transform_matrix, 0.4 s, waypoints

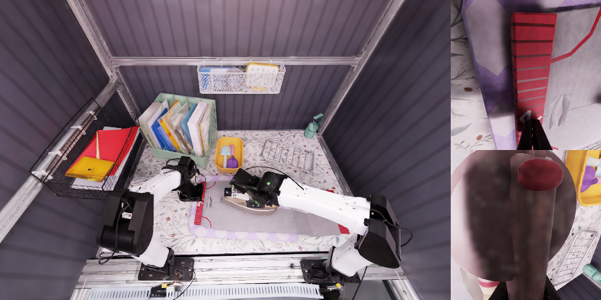R 256 -30 145, 46 -3 -89, 89 -4 46, 24. L 264 206 53, -1 -32 -95, -4 -95 32, 0. Camera -44 80 798, 63 1 -78, 1 -100 0
right matrix: 0.051 0.887 0.458 0.256 0.999 -0.040 -0.034 -0.030 -0.012 0.459 -0.888 0.145; gripper: 0.024
left matrix: 0.999 -0.036 -0.013 0.264 -0.038 -0.946 -0.323 0.206 0.000 0.323 -0.946 0.053; gripper: 0.000

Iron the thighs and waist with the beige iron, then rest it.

right matrix: 0.052 0.874 0.482 0.258 0.998 -0.032 -0.049 -0.034 -0.028 0.484 -0.875 0.151; gripper: 0.000
left matrix: 0.999 -0.019 -0.034 0.258 -0.030 -0.941 -0.338 0.204 -0.026 0.339 -0.940 0.043
